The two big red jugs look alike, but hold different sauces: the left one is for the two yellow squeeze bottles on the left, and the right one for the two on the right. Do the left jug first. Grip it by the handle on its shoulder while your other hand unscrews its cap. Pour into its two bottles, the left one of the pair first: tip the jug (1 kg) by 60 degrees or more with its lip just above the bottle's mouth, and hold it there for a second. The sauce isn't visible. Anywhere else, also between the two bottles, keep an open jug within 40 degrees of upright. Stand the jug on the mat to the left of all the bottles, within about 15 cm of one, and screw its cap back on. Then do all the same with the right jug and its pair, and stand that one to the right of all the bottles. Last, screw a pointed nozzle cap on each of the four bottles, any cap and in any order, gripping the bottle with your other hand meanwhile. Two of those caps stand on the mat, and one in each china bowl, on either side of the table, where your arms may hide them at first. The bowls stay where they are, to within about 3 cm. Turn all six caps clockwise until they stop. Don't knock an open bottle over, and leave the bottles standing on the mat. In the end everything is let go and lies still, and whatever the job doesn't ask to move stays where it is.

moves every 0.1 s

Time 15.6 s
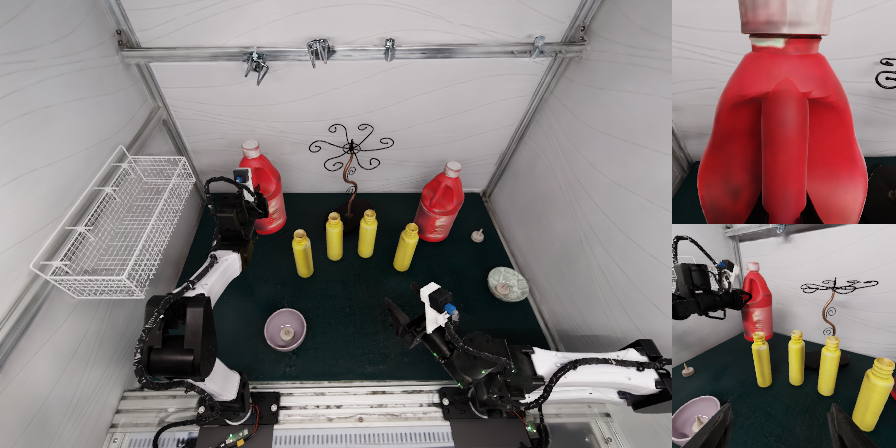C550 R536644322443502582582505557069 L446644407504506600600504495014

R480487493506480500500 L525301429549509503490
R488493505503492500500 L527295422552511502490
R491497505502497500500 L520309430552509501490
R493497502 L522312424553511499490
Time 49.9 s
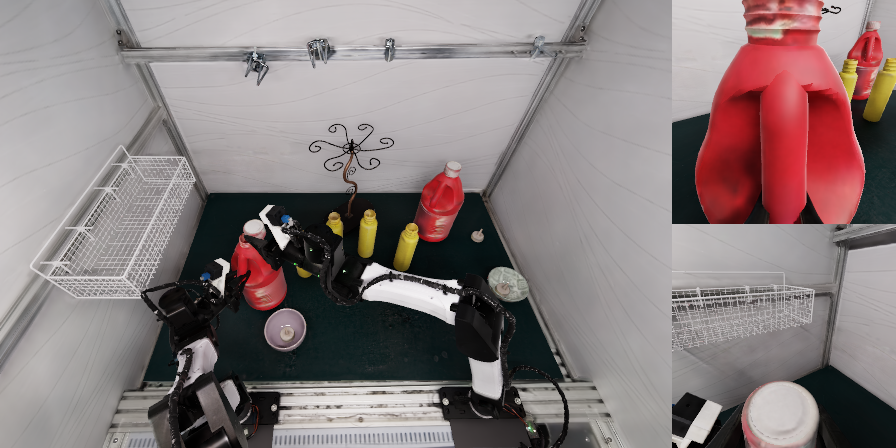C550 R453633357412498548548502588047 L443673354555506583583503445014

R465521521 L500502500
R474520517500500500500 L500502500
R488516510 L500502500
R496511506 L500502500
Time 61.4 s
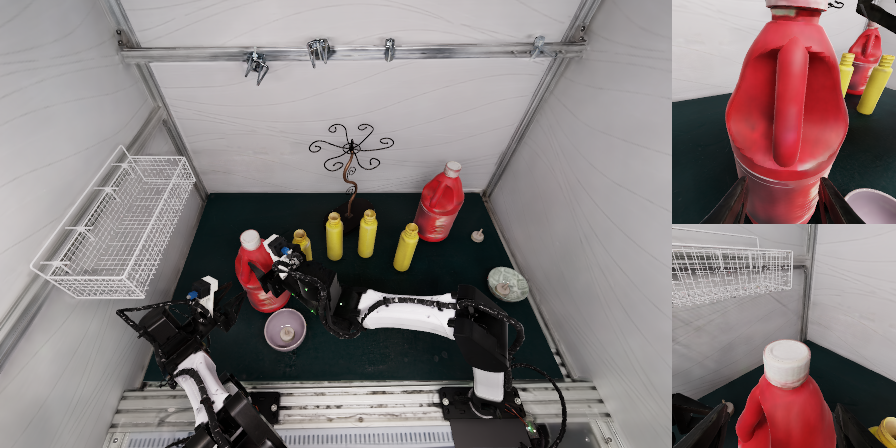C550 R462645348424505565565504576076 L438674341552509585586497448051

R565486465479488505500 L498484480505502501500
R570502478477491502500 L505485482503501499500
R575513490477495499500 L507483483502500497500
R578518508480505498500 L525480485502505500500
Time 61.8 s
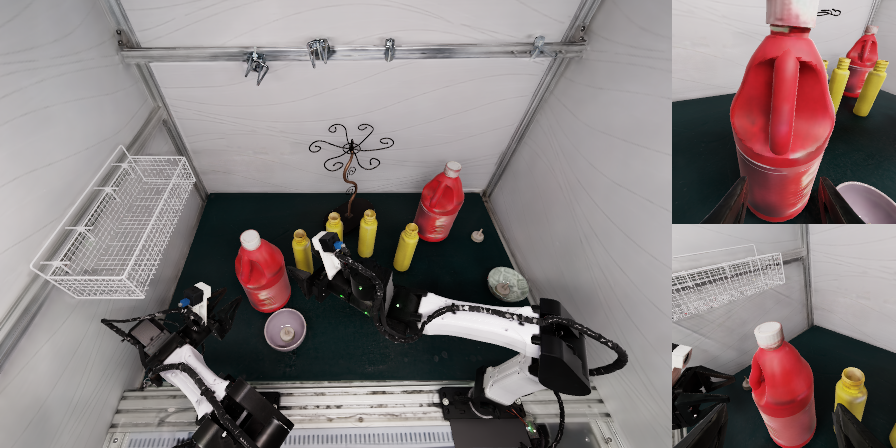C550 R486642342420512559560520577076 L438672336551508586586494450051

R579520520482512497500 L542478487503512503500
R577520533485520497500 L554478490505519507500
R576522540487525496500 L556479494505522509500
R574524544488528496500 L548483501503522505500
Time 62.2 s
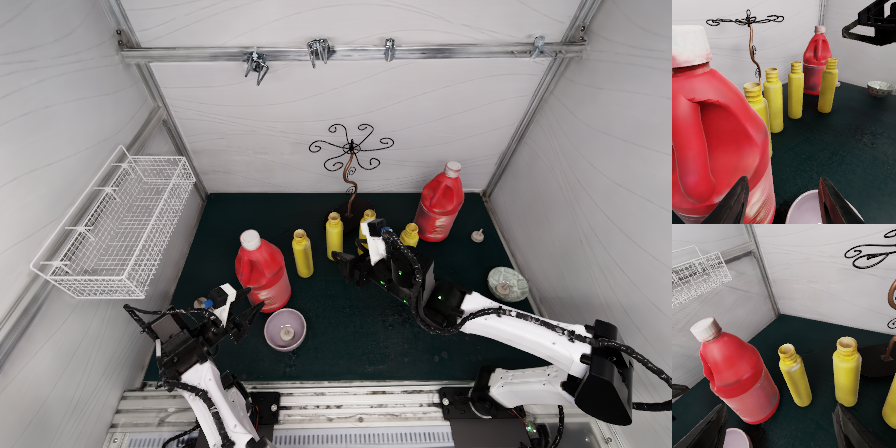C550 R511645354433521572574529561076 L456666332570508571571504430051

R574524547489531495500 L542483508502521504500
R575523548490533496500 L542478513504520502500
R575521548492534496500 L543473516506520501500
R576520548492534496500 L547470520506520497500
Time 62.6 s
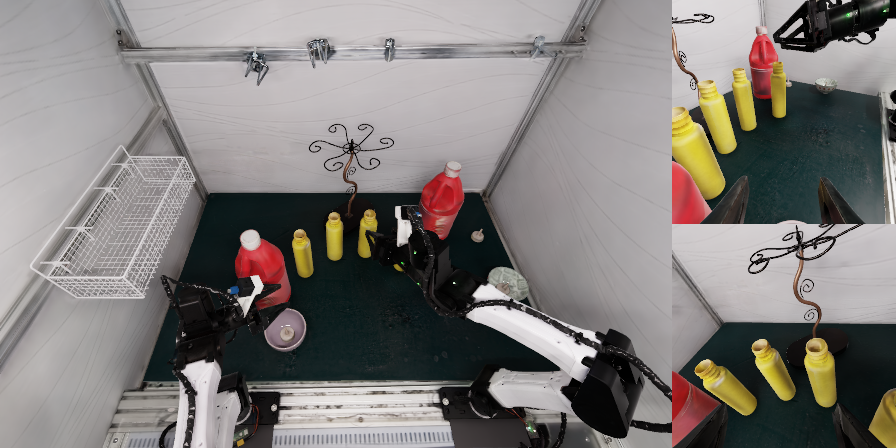C550 R534650370461528588590530531076 L473664332589510545545502411051

R575520548492534496500 L550466522507520495500
R574522549492534496500 L549464522508517494500
R572516550494534496500 L545461523509515493500
R571510550496533497500 L532464520510509494500
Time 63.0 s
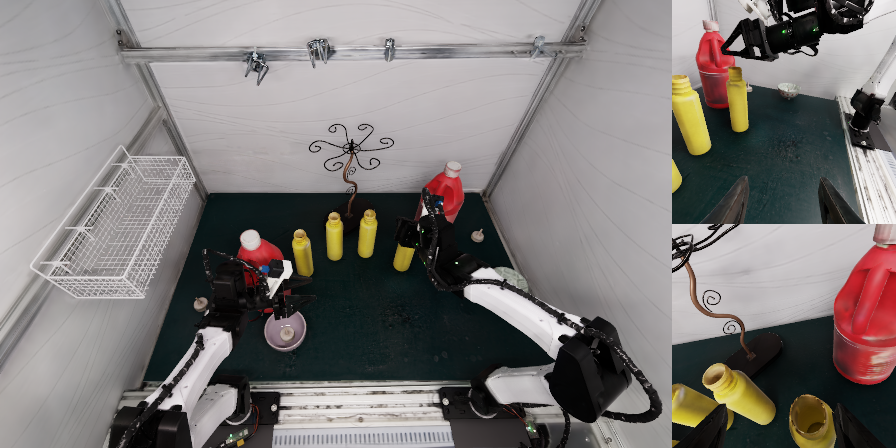C550 R558658387494537593596526495076 L490664337598508521521493403051

R570507551498532498500 L522470516510505495500
R562508549498527498500 L510474511510501496500
R553510547499523499500 L504476508510499497500
R534509536500514499500 L502477507509498498500
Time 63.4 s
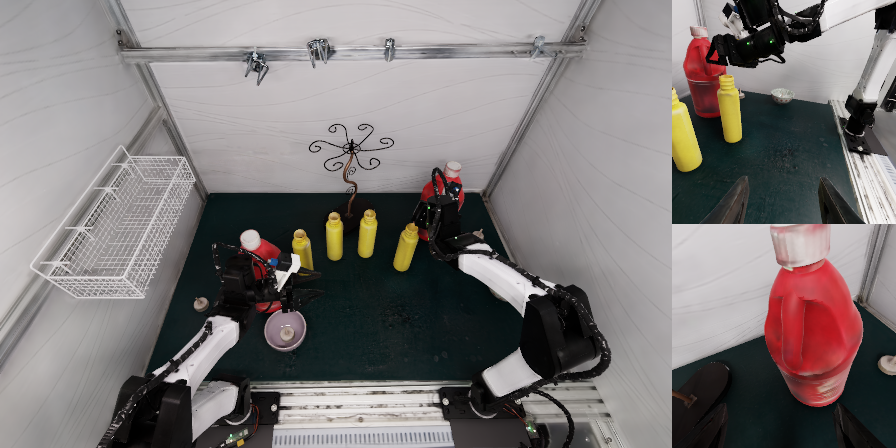C550 R577664403520541589592523469076 L494662338598506517517493402051

R519506527501508499500 L501477507509498498500
R507498515502504500500 L501478506508498498500
R502491510503503500500 L501479506508498498500
R501488506504502500500 L501482505507498498500
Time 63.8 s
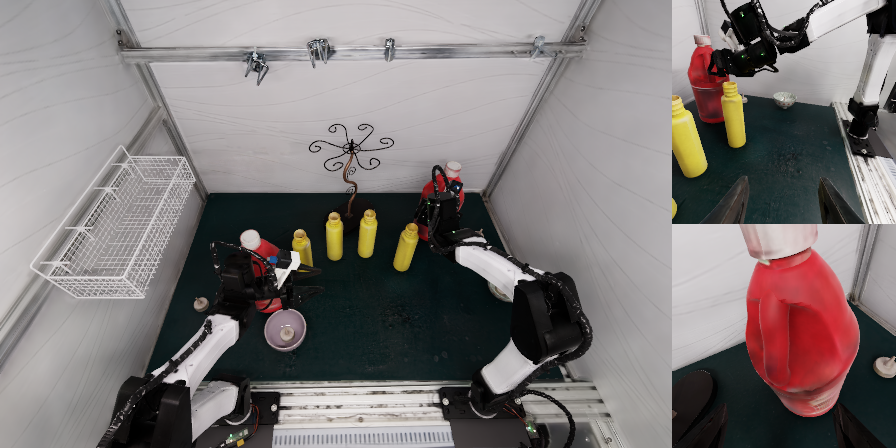C550 R580667407523542588591522465076 L494659340598504518518497402051

R501489505503502500500 L500488503505499499500
R502491505503502500500 L500493501503499499500
R502491504502502500500 L500496500
R502493504
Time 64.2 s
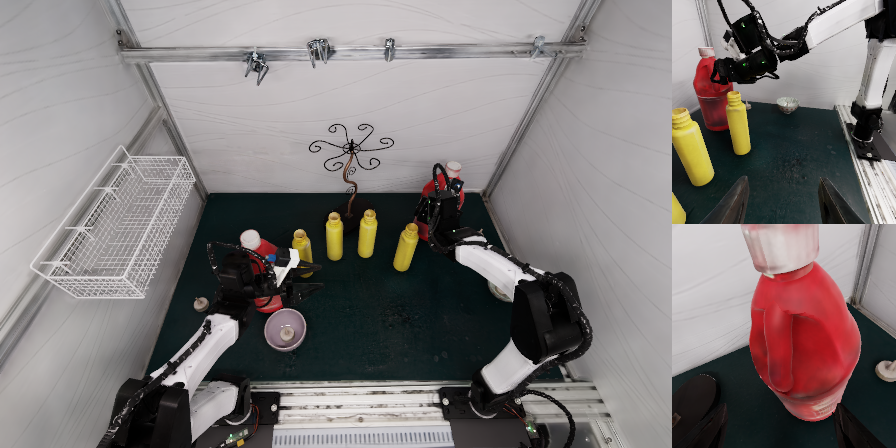C550 R580665408523541588591523465076 L494656340598502518518501402051

R502496502
R502501501 L500502499
R501503500 L500502499
R501503499 L500502499
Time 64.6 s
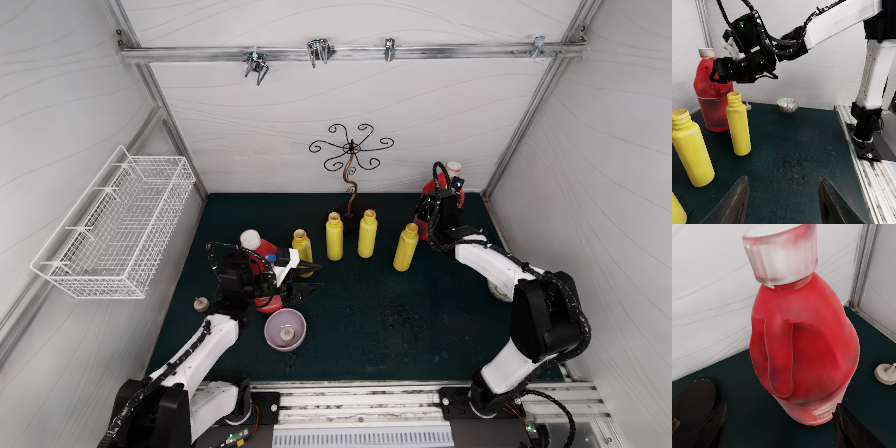C550 R580665408524540588591523465076 L494656340598502518518501402051

L500502500
L500502500
L500502500
L500502500
L500502500
R501504509501500500470 L500502500
R503508519501500500470 L500502500
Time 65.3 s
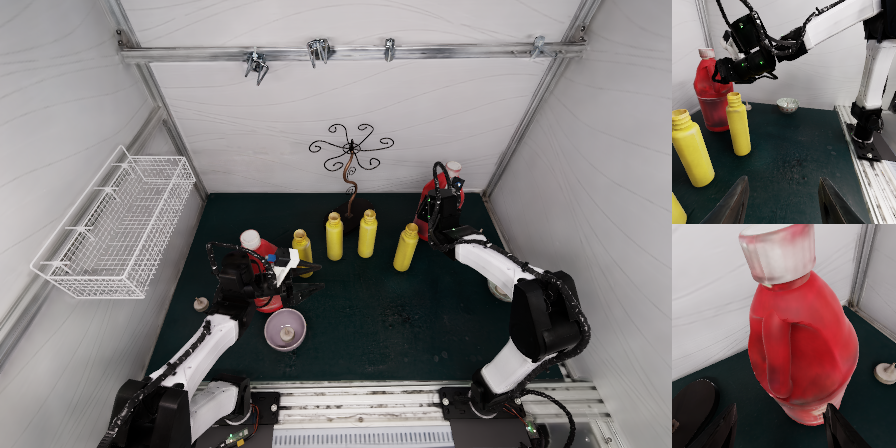C550 R581665408525540588590523464063 L494656340598502518518501402051

R504511525501500500484 L500502500
R503511527 L500502500
R500506523 L500502500
R498502521503498501500 L500502500
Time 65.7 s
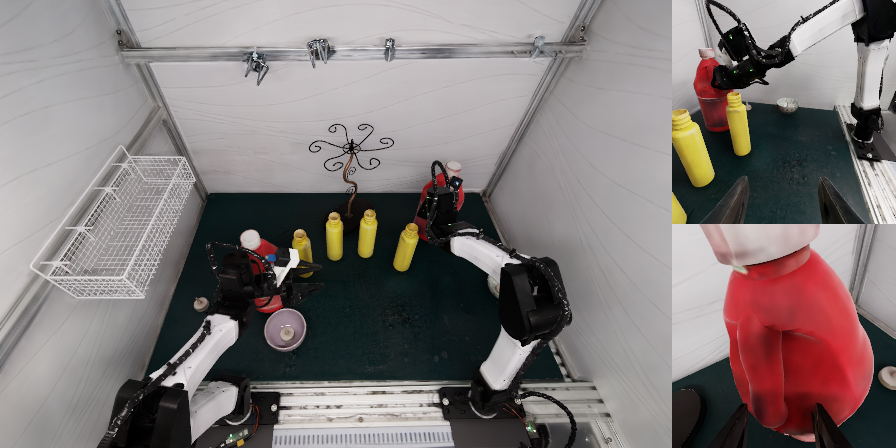C550 R584671416528542587589522461047 L494656340598502518518501402051

R497500517503497500500 L500502500
R497500514502497500500 L500502500
R497499510502497500500 L500502500
R496497507502497500500 L500502500
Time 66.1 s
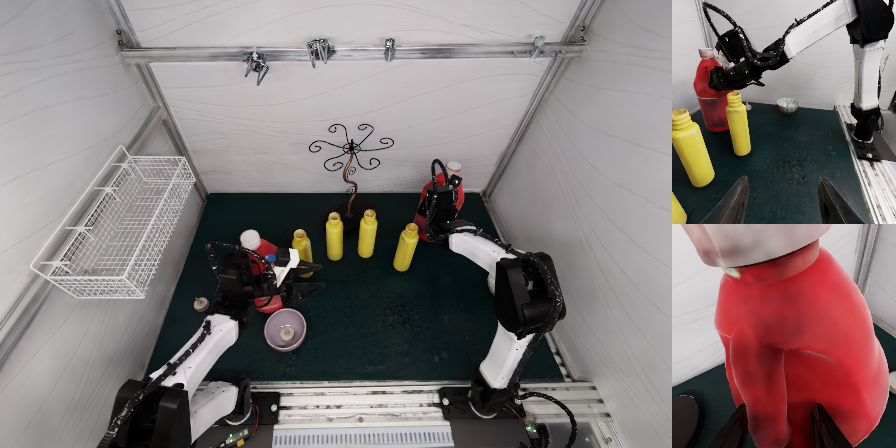C550 R584672418528542587589523461047 L494656340598502518518501402051

R495496506502497499500 L500502500
R495496505502497499500 L500502500
R495497505502497499500 L500502500
R495497505502497499500 L500502500
R495498504
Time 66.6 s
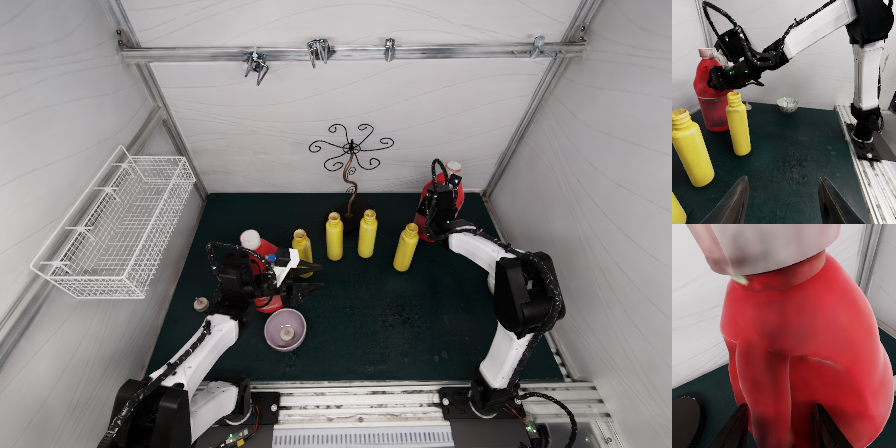C550 R584672419527540587589523462047 L494656340598502518518501402051

R497498503
R498499501
hold
hold
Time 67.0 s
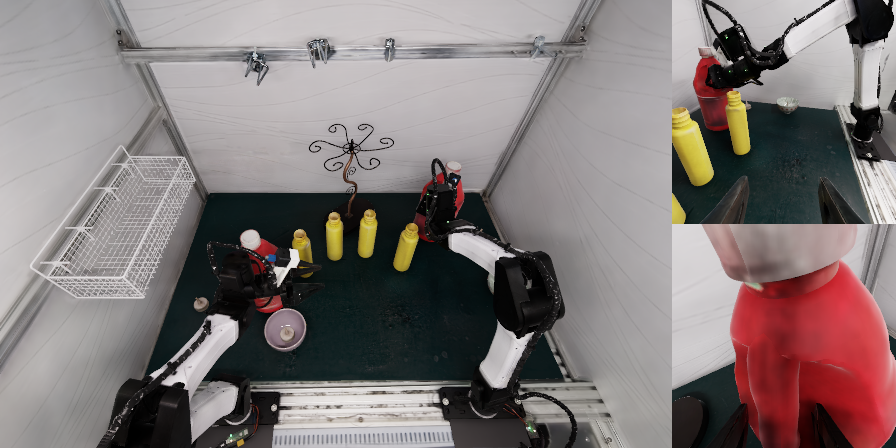C550 R583671420526539588590523463047 L494656340598502518518500402051

hold
hold
R500501499499500500460
R500501499499500500460
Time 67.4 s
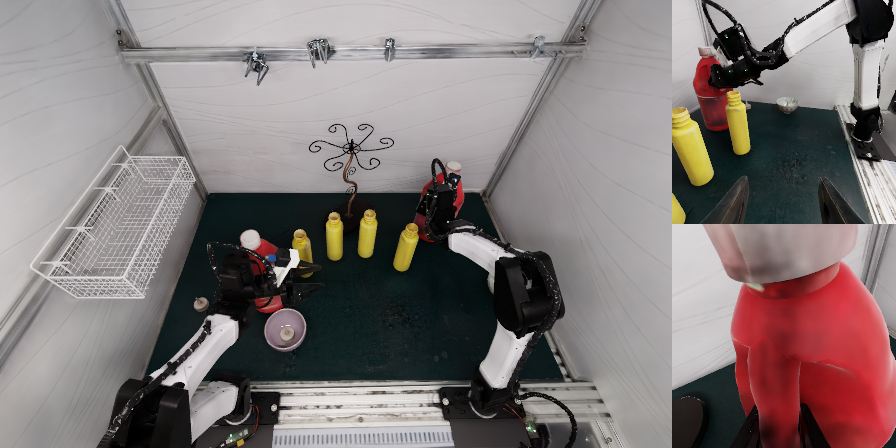C550 R583671420526539588590523464022 L494656340598502518518500402051

R500501499499500500474
R500501499499501502483
R500501499500501502485
R500501499500501502486
R500501499500501502486
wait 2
R499501500
R497501501500499502490
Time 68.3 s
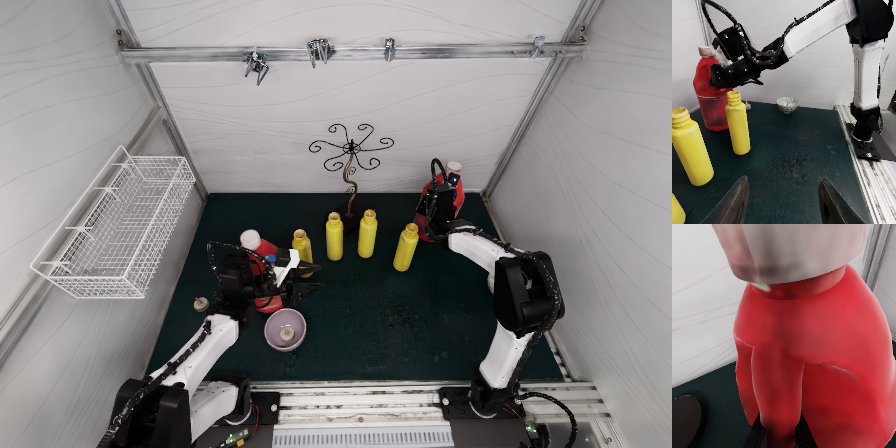C550 R583671420526539588591522464015 L494657340598502518518500402051

R495500500500493502490
R492499500500486501490
R491499497500476501490
R492499493501467500490
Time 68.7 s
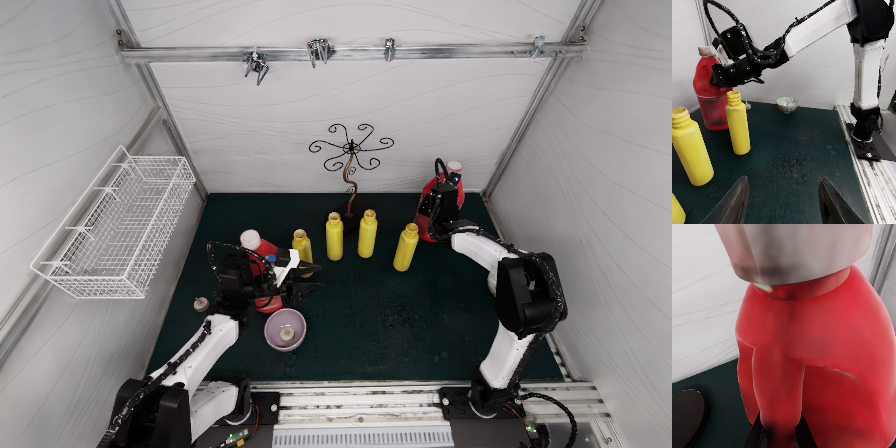C550 R584671420518540590593522471015 L494657340598502518518500402051

R493500490501462500490
R492502488501460499490
R491503488501460498490
R490504486501459498490
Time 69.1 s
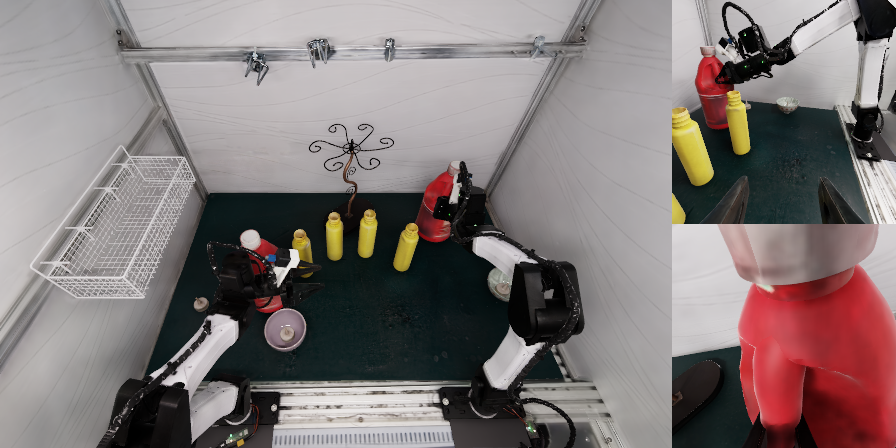C550 R588670418491541591597524499015 L494657340598502518518500402051

R491505486501460498490
R491506485500460498490
R492505487500464498490
R494505491500467498490
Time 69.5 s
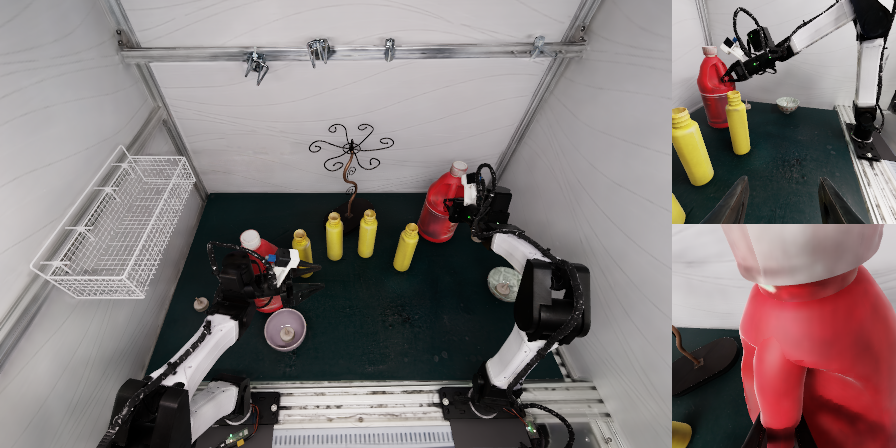C550 R592670416467541585594524525015 L494657340598502518518500402051

R493504495501475498490
R495503497502482498490
R492504497502487498490
R491503497501490499490
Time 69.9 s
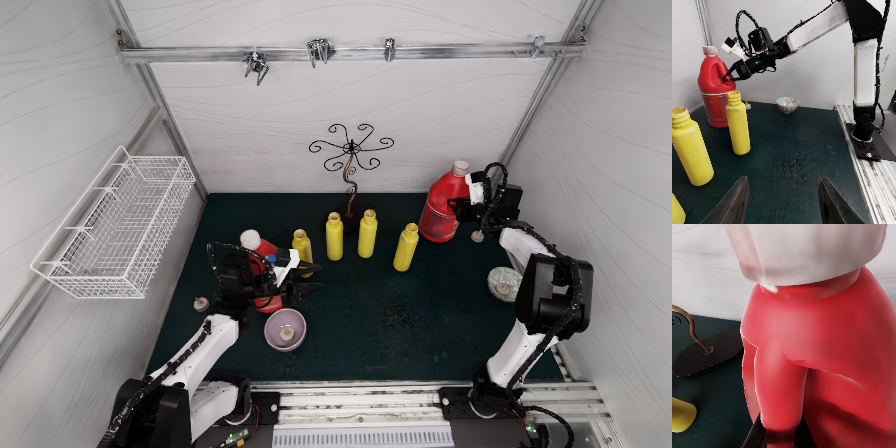C550 R594670416457541581590524536015 L494657340598502518518500402051

R490503497501491499490
R490503497501492499490
R490503497501492499490
R490503497501492499490
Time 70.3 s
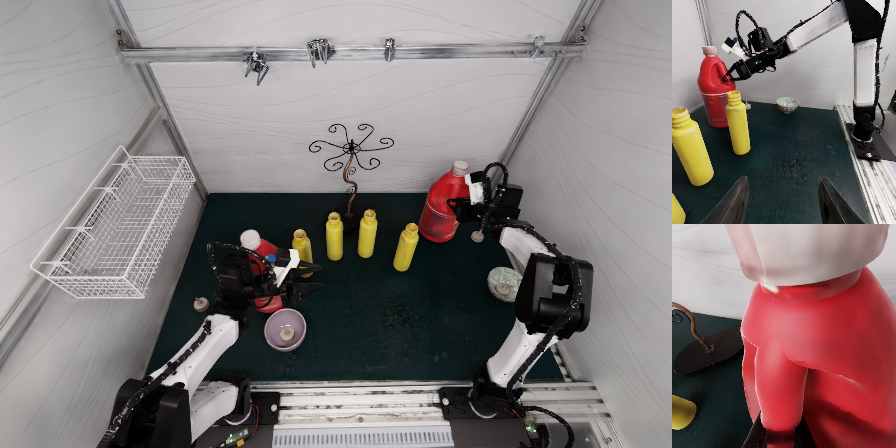C550 R594671416456541580590523538015 L494657340598502518518500402051

R491503497501493500490
R492502498501495500490
R493502498500496501490
R494502498
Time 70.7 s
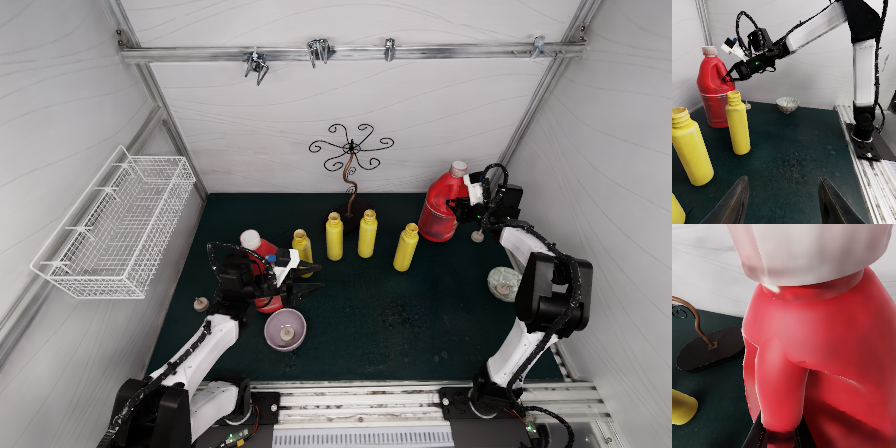C550 R593671416454540579589522541015 L494657340598502518518500402051

R494502498
R495501498
R496501498
R497501499
R497501499
R497501499
R497501499
R497501499
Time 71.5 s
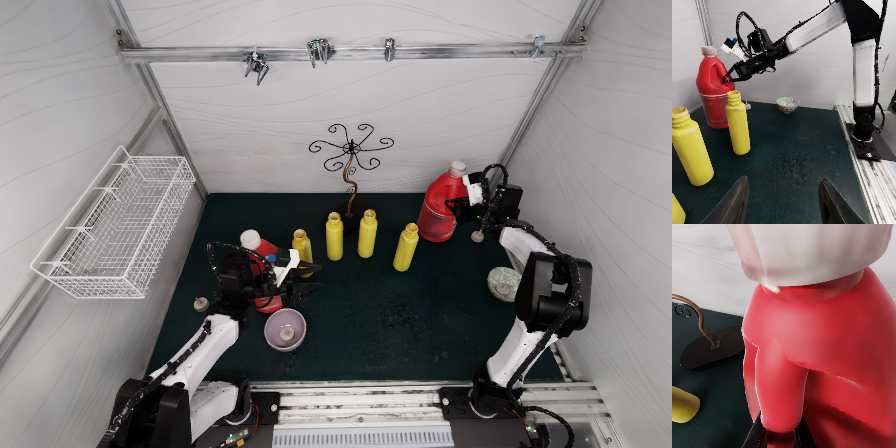C550 R593671416452540578588522542015 L494657340598502518518500402051

R498501499
R499501499
hold
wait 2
R500501499499501500532
